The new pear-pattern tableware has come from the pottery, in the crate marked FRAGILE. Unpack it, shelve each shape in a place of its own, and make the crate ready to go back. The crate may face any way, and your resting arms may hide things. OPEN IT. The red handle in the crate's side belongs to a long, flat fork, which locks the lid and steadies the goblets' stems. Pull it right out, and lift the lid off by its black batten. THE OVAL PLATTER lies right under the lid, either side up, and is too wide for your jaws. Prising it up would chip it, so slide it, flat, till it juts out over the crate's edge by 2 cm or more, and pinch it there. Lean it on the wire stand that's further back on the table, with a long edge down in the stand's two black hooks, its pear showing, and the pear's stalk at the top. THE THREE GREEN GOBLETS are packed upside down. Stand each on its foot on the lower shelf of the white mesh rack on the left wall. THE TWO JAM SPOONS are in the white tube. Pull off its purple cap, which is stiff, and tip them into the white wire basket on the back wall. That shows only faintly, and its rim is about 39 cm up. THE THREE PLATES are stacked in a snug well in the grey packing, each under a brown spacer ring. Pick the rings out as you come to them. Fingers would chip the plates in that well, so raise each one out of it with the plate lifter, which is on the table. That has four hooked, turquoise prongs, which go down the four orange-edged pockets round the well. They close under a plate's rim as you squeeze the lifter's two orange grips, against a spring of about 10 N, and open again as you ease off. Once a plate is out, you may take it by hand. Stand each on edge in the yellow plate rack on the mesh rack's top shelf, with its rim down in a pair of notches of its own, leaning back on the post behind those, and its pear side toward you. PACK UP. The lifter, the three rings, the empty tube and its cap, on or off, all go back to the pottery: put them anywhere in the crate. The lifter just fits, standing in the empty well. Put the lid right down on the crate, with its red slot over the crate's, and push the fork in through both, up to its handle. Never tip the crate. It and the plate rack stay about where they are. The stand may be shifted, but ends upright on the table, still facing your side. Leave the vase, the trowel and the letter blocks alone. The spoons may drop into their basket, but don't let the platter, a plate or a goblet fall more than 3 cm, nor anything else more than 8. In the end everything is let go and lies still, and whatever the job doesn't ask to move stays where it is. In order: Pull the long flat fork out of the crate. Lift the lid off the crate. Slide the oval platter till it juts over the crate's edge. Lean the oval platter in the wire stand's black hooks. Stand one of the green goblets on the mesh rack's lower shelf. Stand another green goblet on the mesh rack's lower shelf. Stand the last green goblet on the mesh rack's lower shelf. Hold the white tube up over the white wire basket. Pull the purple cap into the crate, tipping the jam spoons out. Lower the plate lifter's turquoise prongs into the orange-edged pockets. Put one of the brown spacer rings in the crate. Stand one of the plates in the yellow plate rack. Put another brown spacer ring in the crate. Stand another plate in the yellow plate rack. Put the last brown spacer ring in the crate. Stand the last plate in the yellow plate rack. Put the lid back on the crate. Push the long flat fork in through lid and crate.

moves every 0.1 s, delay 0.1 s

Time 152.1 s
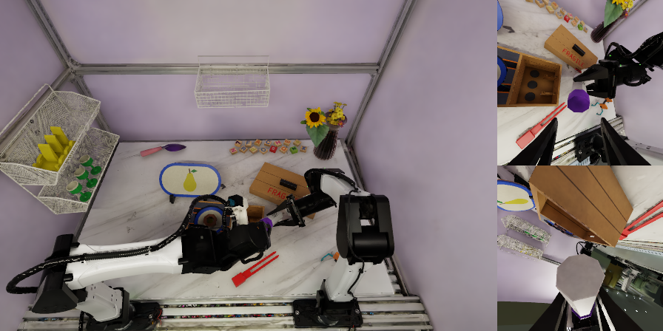C550 R516679343410540480538546420033 L507663328546564562585448491055

L515515519
L516517519
L515515513499503499494
L514512510499502499494
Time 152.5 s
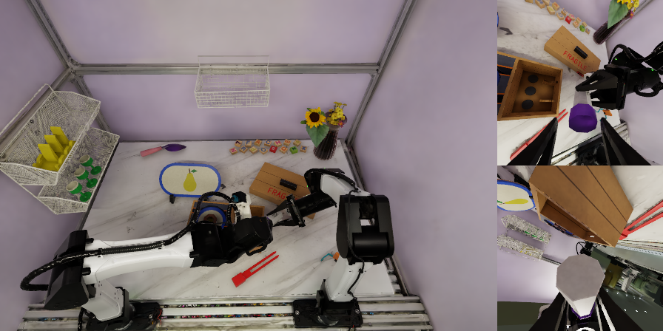C550 R516679343410540480538546420033 L509668335544564563586449492054

L511507505
L509502502499502498500
L506498500499502498500
L505497500499502498500
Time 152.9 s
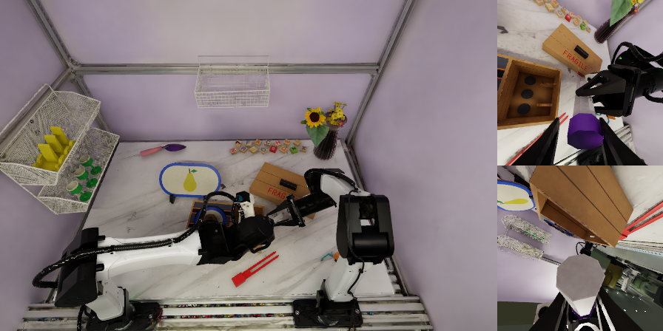C550 R516679343410540480538547420033 L511672337544564563586450492050

L505497499498502498500
L505497499498502497500
L505497499499501498500
L505497499
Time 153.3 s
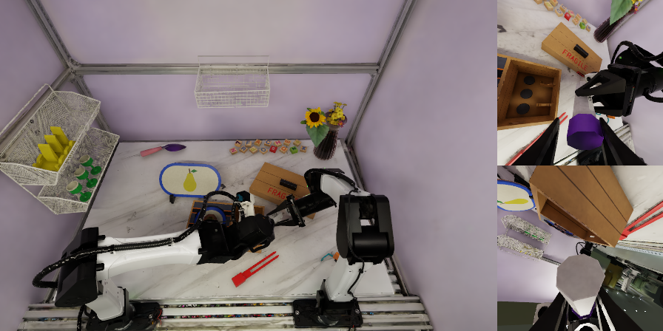C550 R516679343410540480538547420033 L511672337544565562586449492050

L504497500
L503496500
L502495500
L501497500
